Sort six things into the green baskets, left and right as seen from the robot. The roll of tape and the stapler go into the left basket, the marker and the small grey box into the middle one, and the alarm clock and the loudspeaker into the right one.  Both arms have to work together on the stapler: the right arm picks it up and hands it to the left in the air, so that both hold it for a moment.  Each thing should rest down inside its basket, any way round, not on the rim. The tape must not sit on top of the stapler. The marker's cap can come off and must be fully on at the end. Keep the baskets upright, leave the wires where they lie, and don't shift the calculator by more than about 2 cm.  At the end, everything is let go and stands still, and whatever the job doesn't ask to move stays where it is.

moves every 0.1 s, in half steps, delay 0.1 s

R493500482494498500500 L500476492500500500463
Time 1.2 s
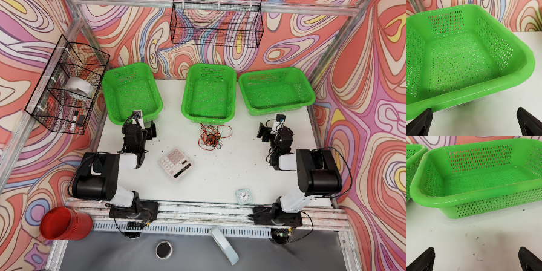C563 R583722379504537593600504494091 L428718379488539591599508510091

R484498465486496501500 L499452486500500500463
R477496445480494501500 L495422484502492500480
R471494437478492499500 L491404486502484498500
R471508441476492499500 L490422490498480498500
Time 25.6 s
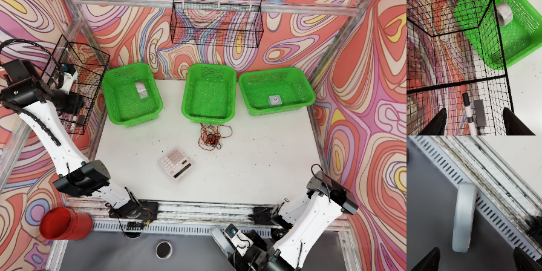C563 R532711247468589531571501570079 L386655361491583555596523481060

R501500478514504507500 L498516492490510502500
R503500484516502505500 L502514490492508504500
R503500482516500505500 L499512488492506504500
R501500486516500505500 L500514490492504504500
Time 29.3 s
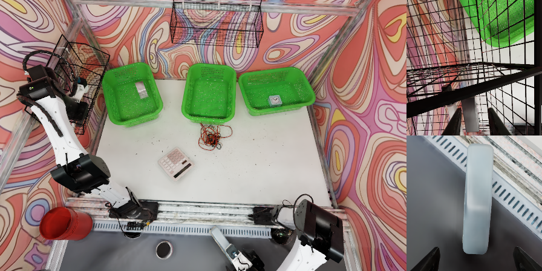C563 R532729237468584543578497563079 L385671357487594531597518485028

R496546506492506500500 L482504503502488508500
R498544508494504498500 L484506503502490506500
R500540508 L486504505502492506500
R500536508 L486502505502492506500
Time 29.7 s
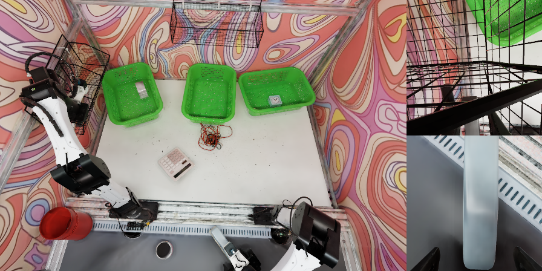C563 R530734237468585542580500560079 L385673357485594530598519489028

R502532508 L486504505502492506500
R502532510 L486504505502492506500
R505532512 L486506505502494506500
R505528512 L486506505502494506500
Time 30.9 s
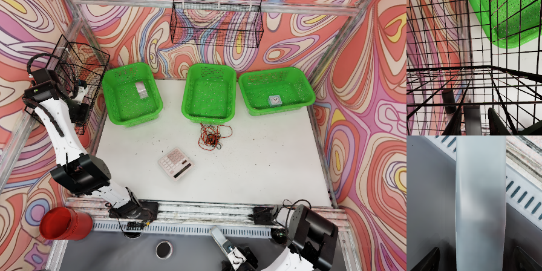C563 R530740239469586541580500560079 L384675358483594531597520490027

L494502500
L496502498
hold
hold
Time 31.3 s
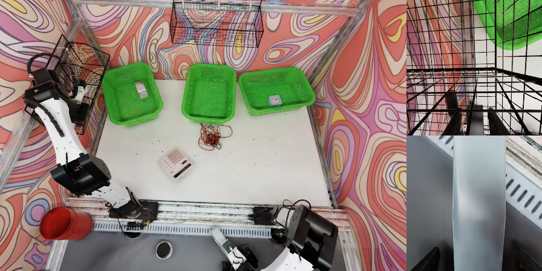C563 R530740239470586541580499560079 L383675358482593531597521492027

hold
hold
R500500502500500500460 L502500496498500500473
R500500500500500500460 L502500496498502500473
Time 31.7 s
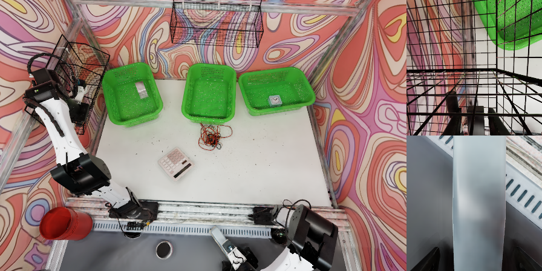C563 R530740239470586541580499560071 L383675358482593531597522492023

R500500500500500500460 L502500496498500500483
R498498500500500500460 L502500496498500500483
R500498500500500500465 L502500496498500500483
R500498500500500500465 L502500496
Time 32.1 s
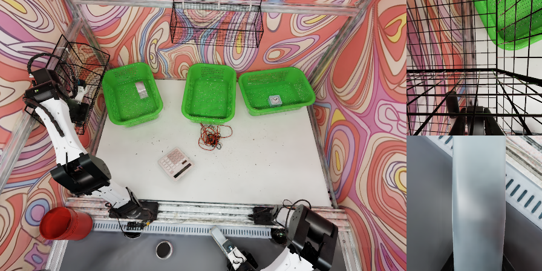C563 R530740239470586541580499560036 L383675358482593531597522492018

R500498500500500500465
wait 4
L504486496
L506474494500502498490
L510448500510508500490
L515430513522516499490
L515416525536522496490
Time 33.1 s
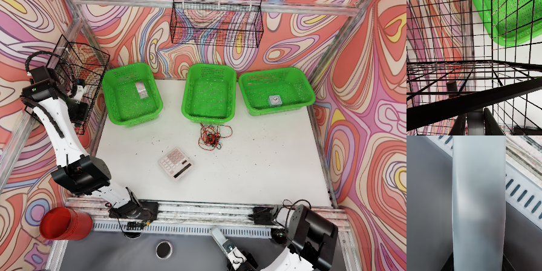C563 R530740239470586541580499560036 L384671356481593531597522492018

L517408529546528494490
L523400529552530490490
L533394530554530489490
L552404536549530488490
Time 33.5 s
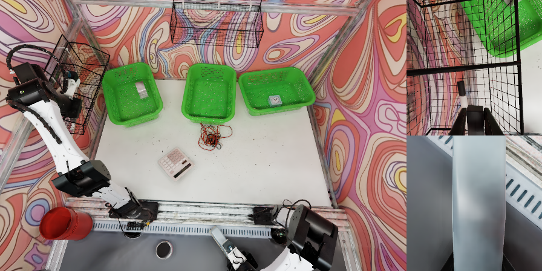C563 R530740239470586541580499560036 L385660357487588546597521488018

L566418537543528488490
L580444540534526490490
L588458546528522491490
L593474552522520493490
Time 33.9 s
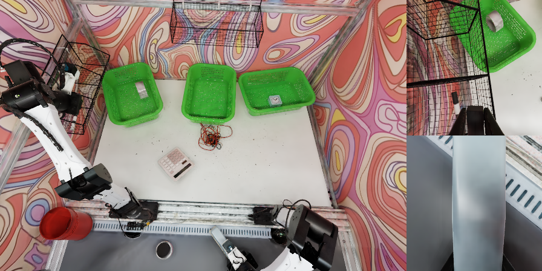C563 R530740239470586541580499560036 L394651359496580559597518482018

L585488556520514491490
L575498561516510493490
L569504563514508495490
L565506567514506497490
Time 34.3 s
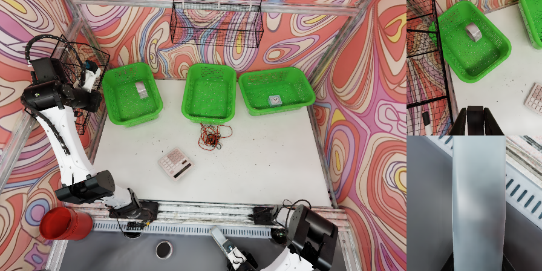C563 R530740239470586541580499560036 L410652363506580560595514473018

L565508567514506497490
L563506565516506499490
L563506565516506499490
L565510567516506497490
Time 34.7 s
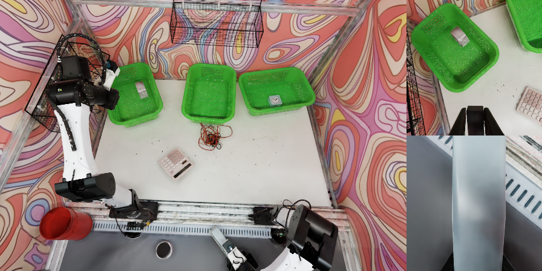C563 R530740239470586541580499560036 L422658369510581558594512467018

L565510567516504497490
L567514569514506497490
L569518573514506495490
L570524575512506495490
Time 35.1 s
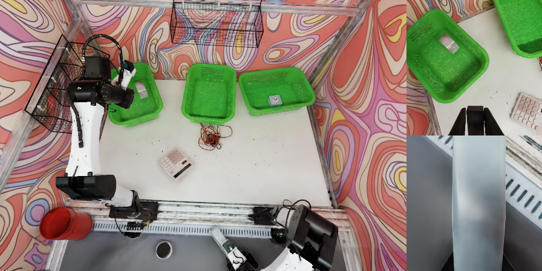C563 R530740239470586541580499560036 L433661373512580558592513463018

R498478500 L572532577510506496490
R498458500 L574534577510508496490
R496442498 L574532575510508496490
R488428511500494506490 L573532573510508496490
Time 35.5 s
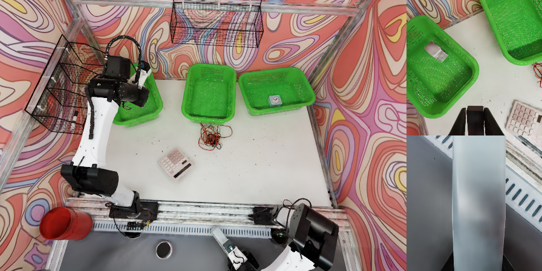C563 R531738239472587541580497560035 L444668379515581556590512458018

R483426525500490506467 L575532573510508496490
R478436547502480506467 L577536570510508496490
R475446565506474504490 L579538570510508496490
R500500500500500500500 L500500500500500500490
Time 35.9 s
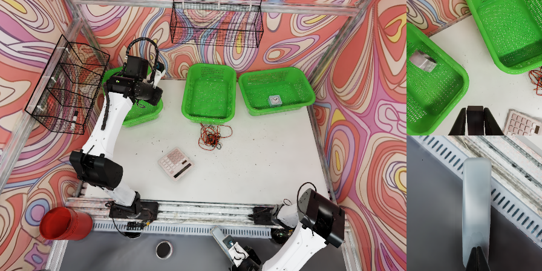C563 R529726243469588536578501563000 L455674385518582554588512454018

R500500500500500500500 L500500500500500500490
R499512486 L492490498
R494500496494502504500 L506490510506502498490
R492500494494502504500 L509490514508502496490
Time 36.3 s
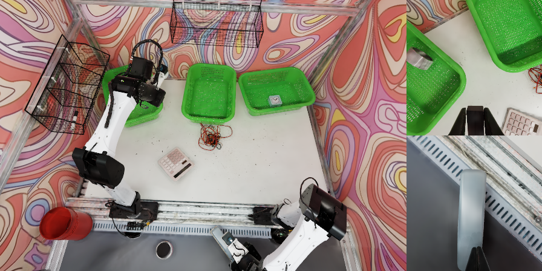C563 R530724245469588537577499564000 L455676384516584552588512454018

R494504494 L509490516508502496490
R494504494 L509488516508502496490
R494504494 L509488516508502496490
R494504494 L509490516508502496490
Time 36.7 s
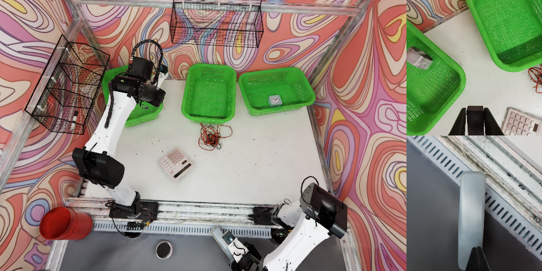C563 R530724245469588537577500564000 L455676384516584552588512454018

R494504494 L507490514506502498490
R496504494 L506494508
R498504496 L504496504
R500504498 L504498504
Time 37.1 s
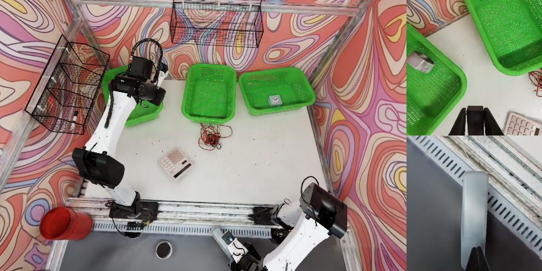C563 R529724244468588536577502564000 L456675386517583554588512454018

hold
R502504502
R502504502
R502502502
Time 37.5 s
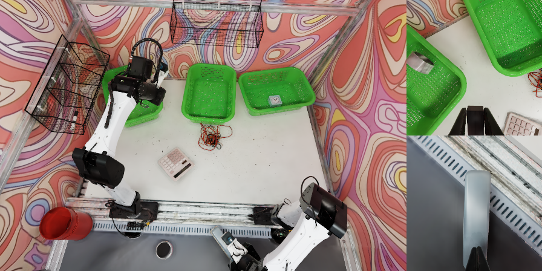C563 R529724244468588535577503564000 L456675386517582554588512454018

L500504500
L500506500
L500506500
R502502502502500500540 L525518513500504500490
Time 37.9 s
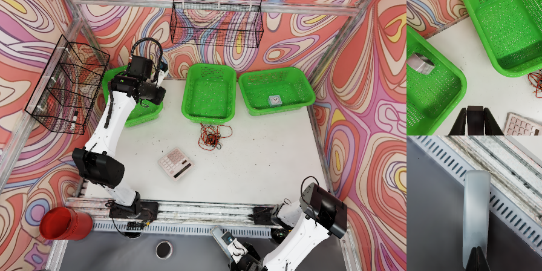C563 R529724244468588535577503564000 L456674386517582555588512454018

R502502502502500500540 L547530524502508500490
R502502502502500500540 L568540535502510500490
R500500502502500500540 L554534532502506500490
R500500502502500500534 L548534536502504500490
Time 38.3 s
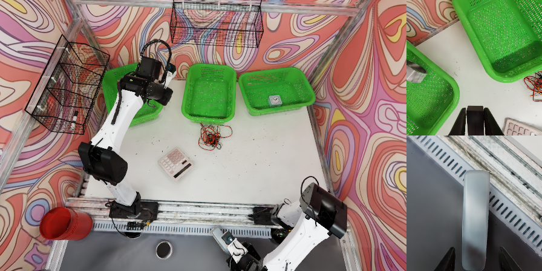C563 R529724244468588535577502564055 L464679389520582553585512449018

R500500502502500500515 L548528540506502500490
L556526545508504500490
L564532545508504500490
L564534545506504500490
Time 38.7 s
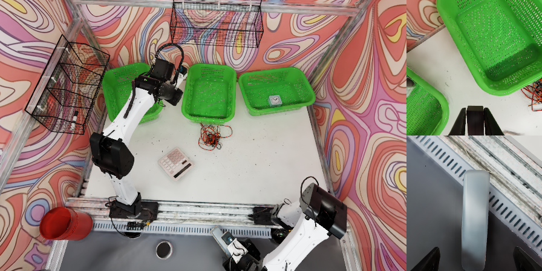C563 R529724244468588536577502564079 L474686394523583551582512444018

L560534547506504498490
L560532549506504498490
L558534547506504500490
L560536545506504500490
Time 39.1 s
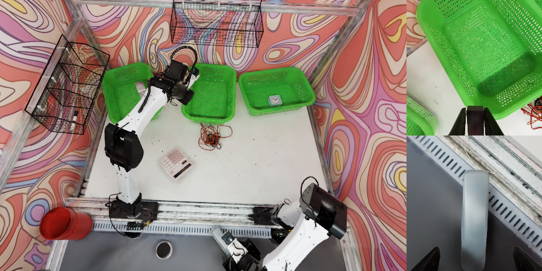C563 R529724244468588536577502564079 L485693400526582550579512439018

L560540543506504500490
L560544543504504500490
L556546543504504500490
L556548543504504502490
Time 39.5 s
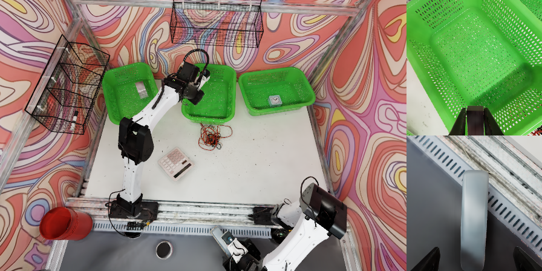C563 R529724244469588536577501564079 L496701406529582550575512435018

R500500496 L554552540
R504500492 L554554538502504502490
R502500494 L531538527
R509500482502498502500 L523538523
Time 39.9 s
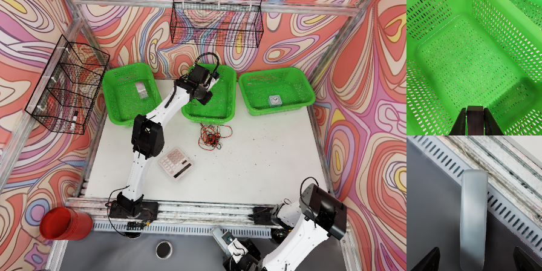C563 R529725244469588536577501563079 L506709412531581549572513432018

R511500475504496502500 L517538521500498504490
R515500469504496502500 L519536523500500504490
R505494476 L513532515
R503492478 L504538504496498506490
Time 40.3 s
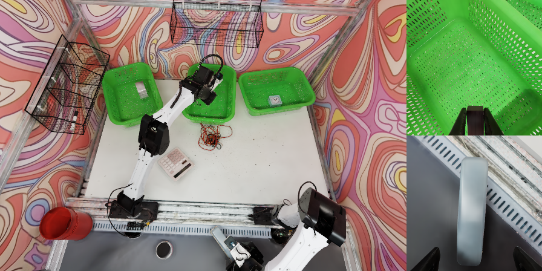C563 R532726242469587538576498565079 L511714415532581550572513432018

R503492480500498504500 L498538500494498508490
R503494478 L496536502496498506490
R503494480 L496536502496496506490
R501492482 L494536500496496506490
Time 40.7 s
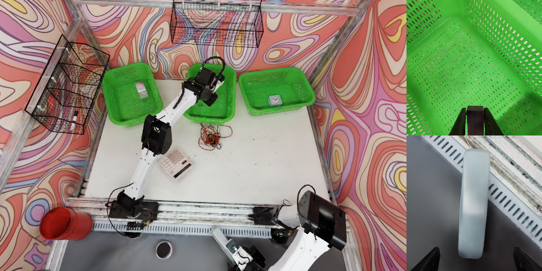C563 R533727239468587539575498566079 L512718416532581549571513431018

R501492482500498504500 L494536502496496506490
R501492482 L496536502496496506490
R501494482 L496536504496496506490
R499492486 L496526504498496506490
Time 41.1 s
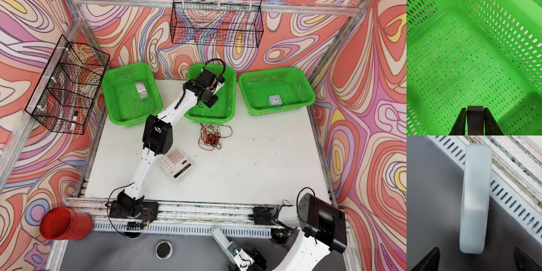C563 R534727238468586539575498566079 L512721416531583547571513431018

R497492488 L494516504
R498492490 L494510502
R498492490 L492508500
R498492490 L492510500
